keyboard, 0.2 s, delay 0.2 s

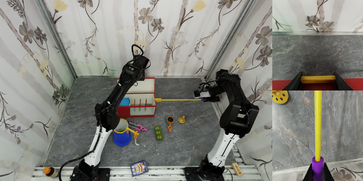R 471 753 542, -11 98 16, -2 -16 99, 15. L 6 647 657, -1 73 69, 100 0 2, 56. Camera 891, 1 77 63, 100 -1 0

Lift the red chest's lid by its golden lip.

R> x15 L> f2 z24
